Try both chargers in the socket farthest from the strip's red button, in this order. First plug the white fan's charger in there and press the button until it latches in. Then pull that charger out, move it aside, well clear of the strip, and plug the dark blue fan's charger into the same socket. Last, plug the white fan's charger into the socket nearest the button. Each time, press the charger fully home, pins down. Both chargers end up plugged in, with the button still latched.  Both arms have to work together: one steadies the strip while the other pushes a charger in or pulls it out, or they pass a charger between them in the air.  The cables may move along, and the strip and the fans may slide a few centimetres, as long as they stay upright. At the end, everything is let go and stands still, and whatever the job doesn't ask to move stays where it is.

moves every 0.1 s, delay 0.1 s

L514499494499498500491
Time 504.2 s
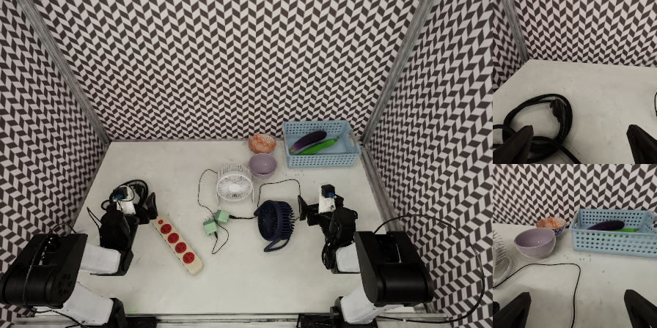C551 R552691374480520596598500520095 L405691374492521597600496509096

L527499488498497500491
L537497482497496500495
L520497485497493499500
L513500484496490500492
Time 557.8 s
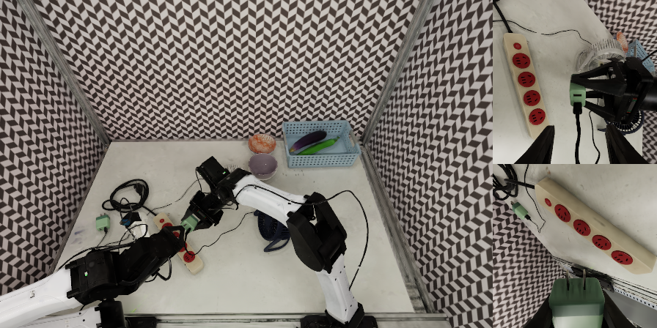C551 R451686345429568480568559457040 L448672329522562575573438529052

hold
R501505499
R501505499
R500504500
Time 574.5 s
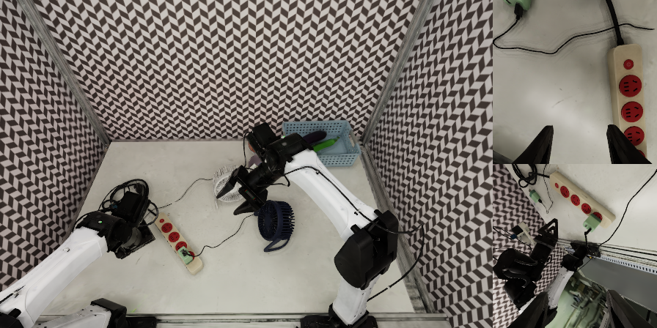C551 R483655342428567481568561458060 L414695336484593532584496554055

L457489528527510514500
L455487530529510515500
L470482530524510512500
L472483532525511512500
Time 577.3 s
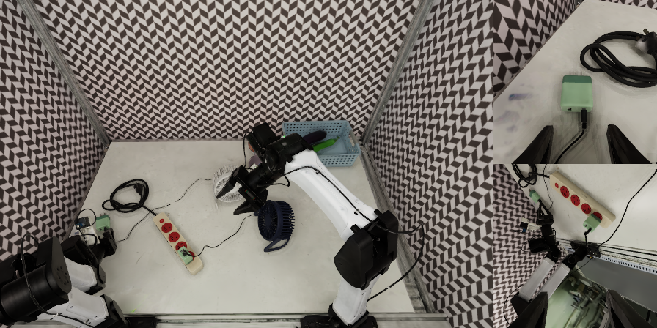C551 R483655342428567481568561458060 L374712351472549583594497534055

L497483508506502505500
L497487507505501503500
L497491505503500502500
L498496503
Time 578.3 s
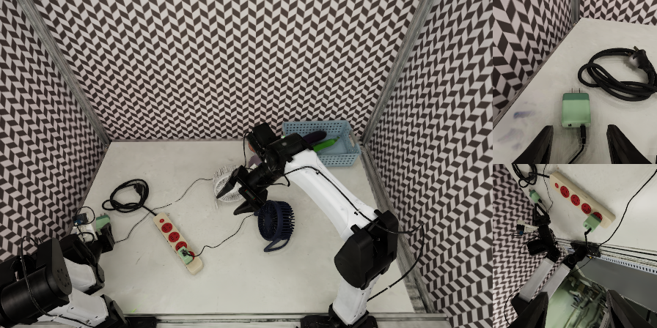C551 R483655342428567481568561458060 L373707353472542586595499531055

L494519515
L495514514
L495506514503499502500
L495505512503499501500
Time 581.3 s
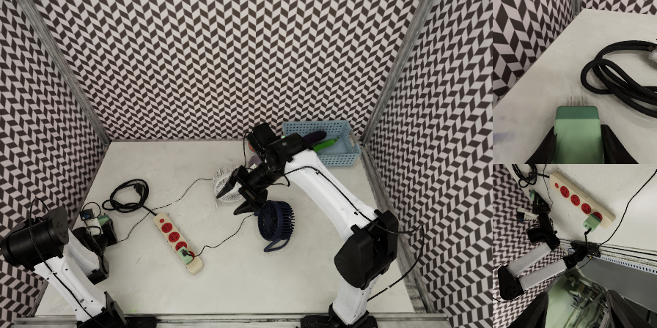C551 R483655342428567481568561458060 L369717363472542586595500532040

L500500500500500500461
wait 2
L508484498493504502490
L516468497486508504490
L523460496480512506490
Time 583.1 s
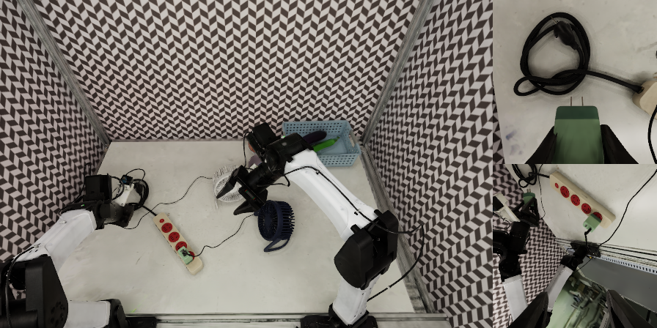C551 R483655342428567481568561458060 L396697362490588547595523478040

L520493480472512509490
L520492479472513509490
L519492477471513509490
L519491477471513509490
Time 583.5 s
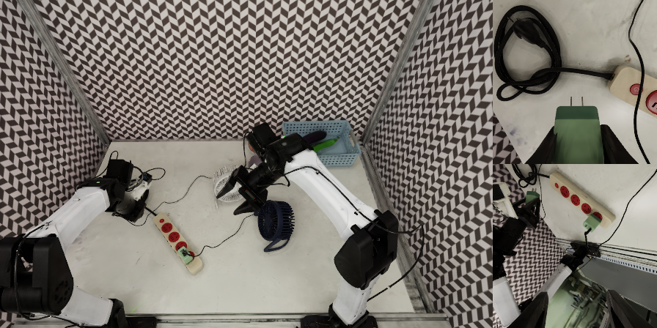C551 R483655342428567481568561458060 L405696361488596527589523459040

L519490476471513509490
L519492474471513509490
L519492474470513510490
L519497474471513510490
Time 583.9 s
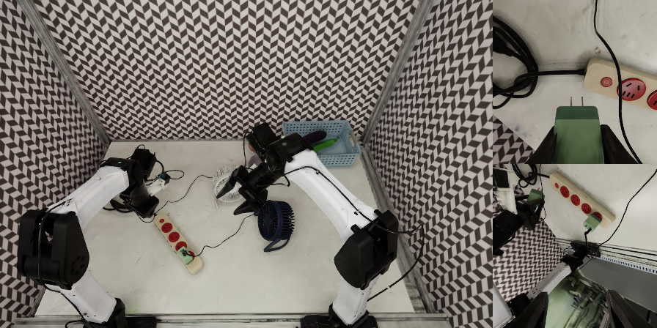C551 R483655342428567481568561458060 L414695361483598507580517443040

L517499474473512509490
L512499474476509508490
L508497476480507507490
L505495480484506506490
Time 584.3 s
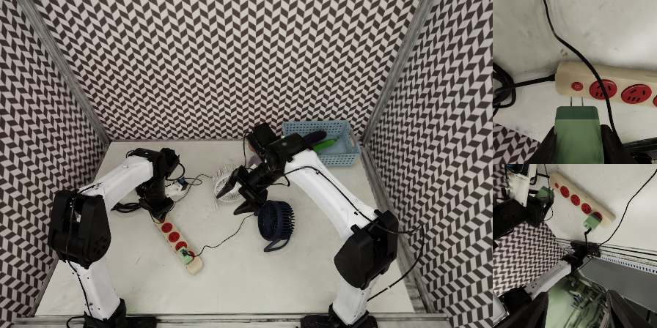C551 R483655342428567481568561458060 L423698359477597489572509431040

L503495481486505505490
L501495483487504505490
L500495484488503505490
L501495485488503504490
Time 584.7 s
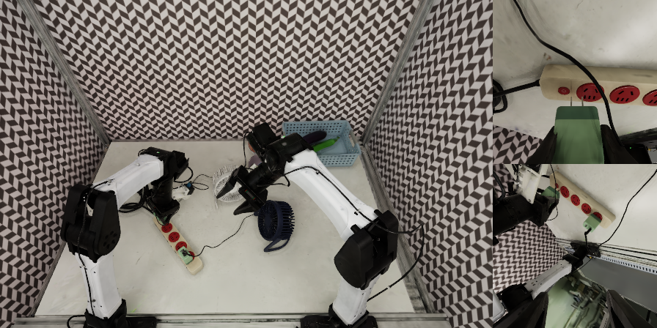C551 R483655342428567481568561458060 L426699357474595482569505427040

L501494485488503504490
L501493485489503504490
L499492485490503504490
L496491484491502503490
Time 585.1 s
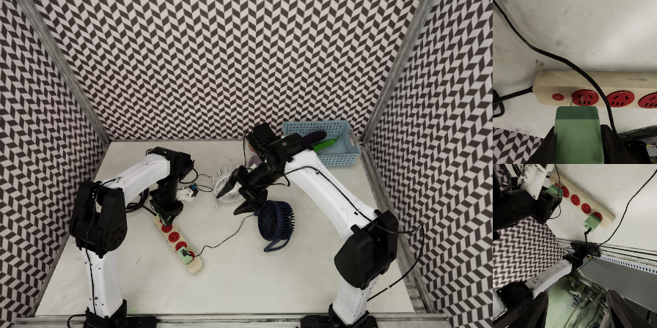C551 R483655342428567481568561458060 L428701357472594479566503425040

L494490485492501503490
L494490486492501503490
L494490486493501503490
L494490486493501503490
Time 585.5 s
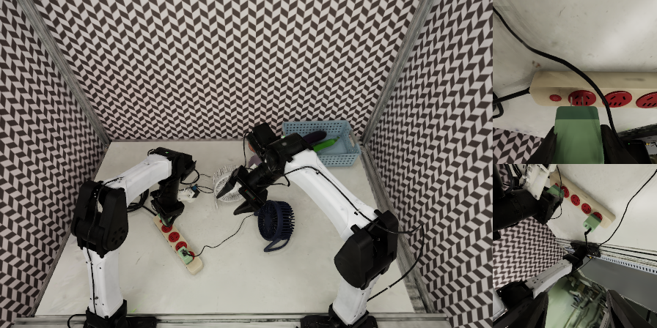C551 R483655342428567481568561458060 L428701356471593478566503425040

L494490487493501503490
L495492489494501502490
L496494492495500502490
L497497494497500501490
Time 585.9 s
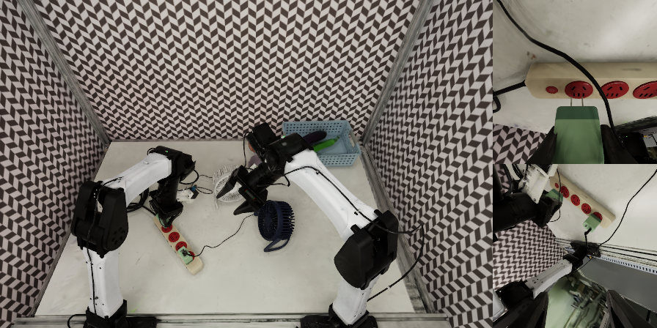C551 R483655342428567481568561458060 L428699354470592475566501425040

L498499496
hold
hold
hold
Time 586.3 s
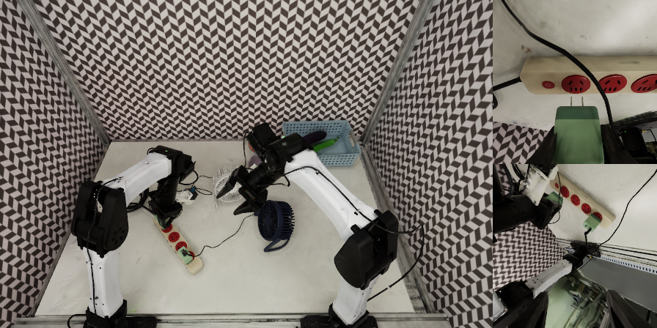C551 R483655342428567481568561458060 L427698353469591473566500425040

L498504499
L497506498
L497509498
L498508500
L499508503
L500508504
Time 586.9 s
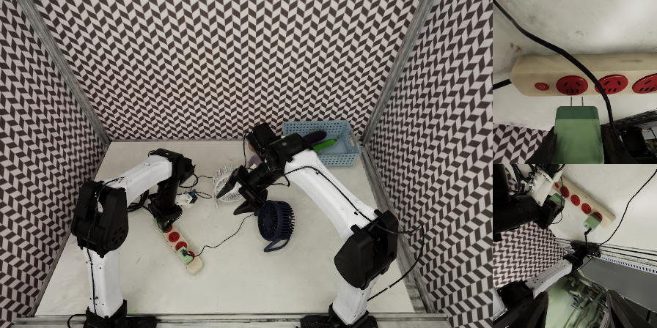C551 R483655342428567481568561458060 L426700351468590471565498424040

L500507504
L500505504
L500504504
L500503503
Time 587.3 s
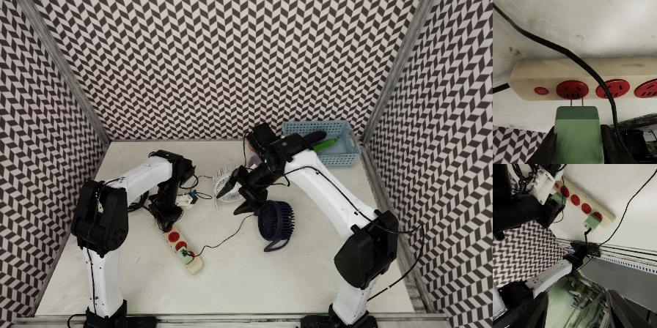C551 R483655342428567481568561458060 L427702352469591471565499424040

L499503503
L499502503
L499501503
L499500502
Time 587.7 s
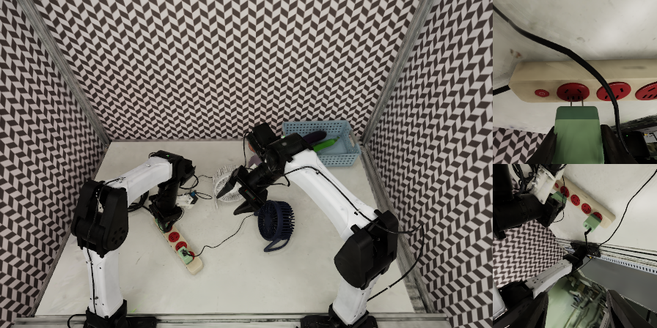C551 R483655342428567481568561458060 L427702352469591472565499424040

hold
hold
hold
hold
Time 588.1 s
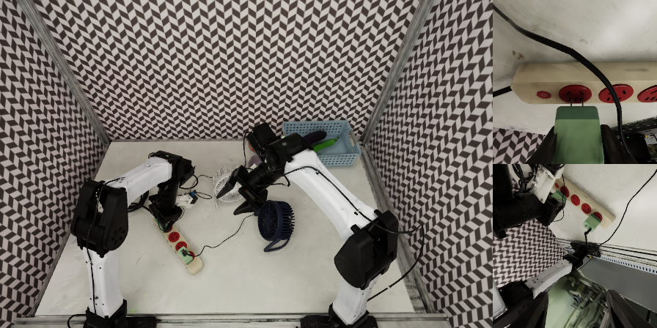C551 R483655342428567481568561458060 L426703352469591473565499424040

L500501500
L499503501
L498504501
L499504502
L499504502
L499503502
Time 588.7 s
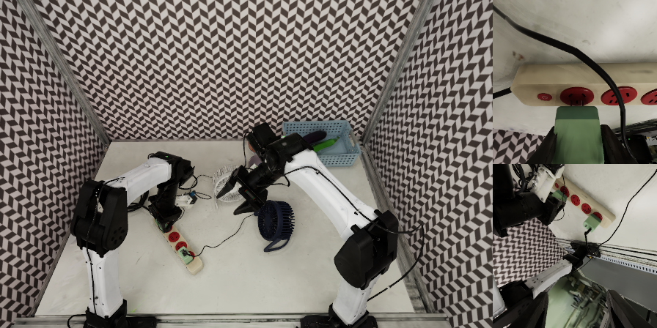C551 R483655342428567481568561458060 L426704353469591473565500424040

L499503501
L499504501
L499504501
L499504500
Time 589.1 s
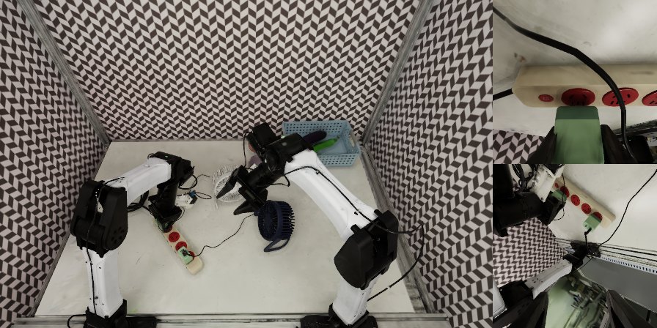C551 R483655342428567481568561458060 L426704353469591473565500424040

L499504501
L499504501
L500503501
L500503501
L500503501
L500503501
L500503501
L500503501
L500503501
L500502501
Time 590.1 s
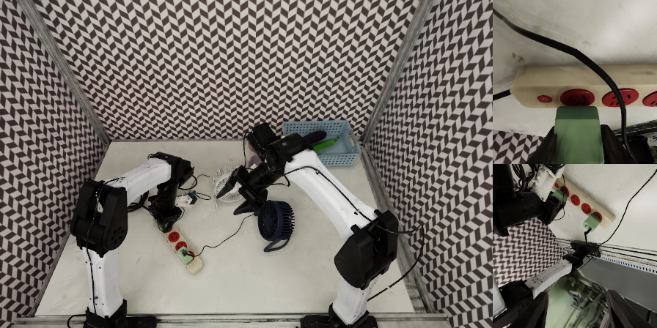C551 R483655342428567481568561458060 L426704353469591473565499424040

L500502501
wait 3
L501502500499500501490
L502505500
L502508501
L502508501
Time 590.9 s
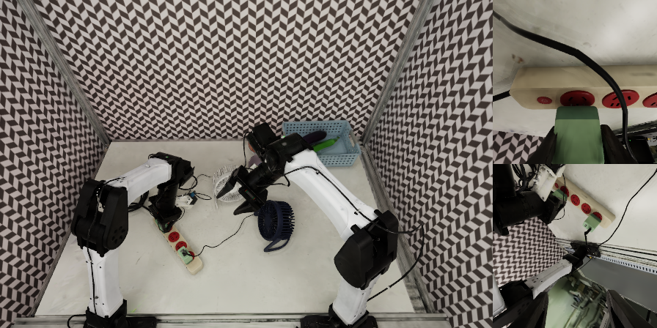C551 R483655342428567481568561458060 L426705353469591473565499424040

L503511501
L504513502500499500490
L504514502
L504514502
L504512502
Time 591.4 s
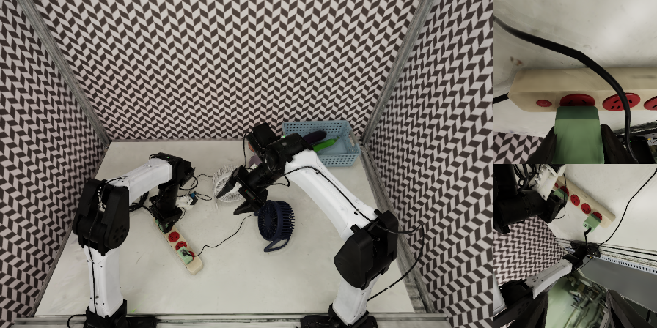C551 R483655342428567481568561458060 L426706353469591472565499424040

L504510501
L504510501
L504510501
L504510501
L504510501
L504510501
L504510501
L504510501
L504510501
L504510501
L504510501
L502505501500500499523
L500500500500500500523
L500500500500500500521
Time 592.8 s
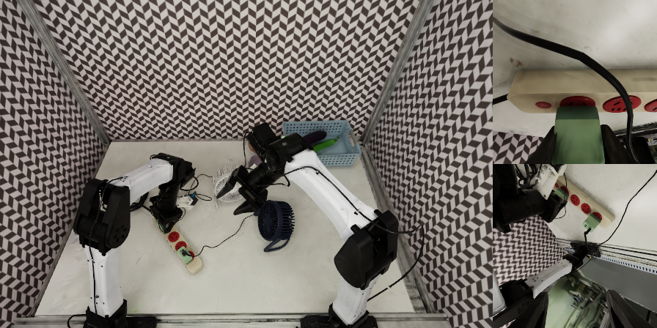C551 R483655342428567481568561458060 L426706353468591472565500424050

L500496497
L504484499501500499500
L509473502503500498500
L512460506508500497500
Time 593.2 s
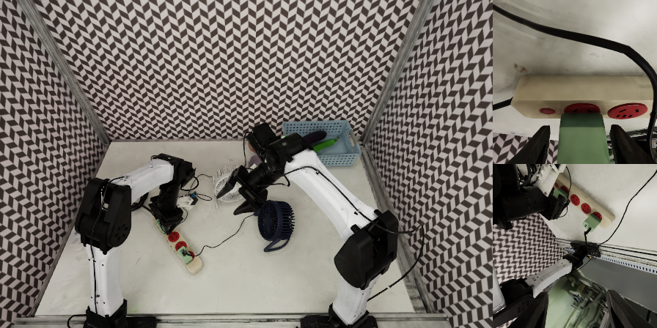C551 R483655342428567481568561458060 L426707354468591473565501424061

L514451507513500495500
L514448504517500494500
L513445502520500493500
L512447503522499492500
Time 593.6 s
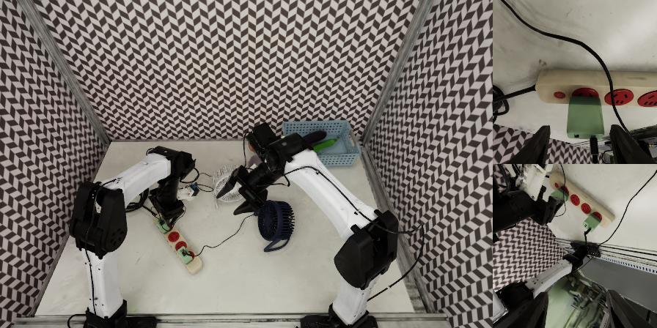C551 R483655342428567481568561458060 L428698358471594484565507424061

L511451505523499492500
L511456505523499492500
L511459506523500492500
L510470504517500494500
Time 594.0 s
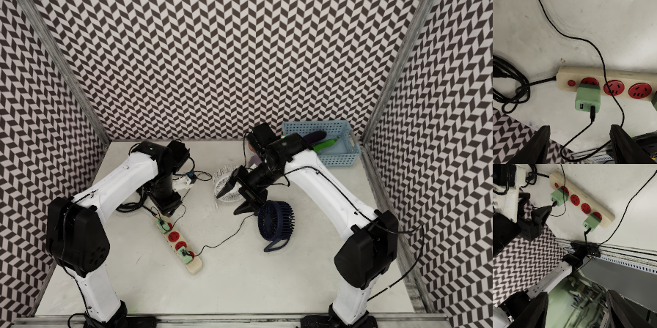C551 R483655342428567481568561458060 L431685359478597504566518427061

L508479503512500495500
L506487501507499497500
L505491499505500498500
L504490498505500498500
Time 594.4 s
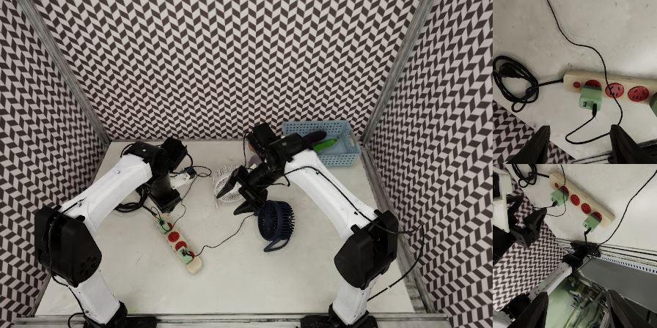C551 R483655342428567481568561458060 L432681360480597512567523429061

L505490498504500497500
L504490498504500497500
L502492500503500498500
L502496500
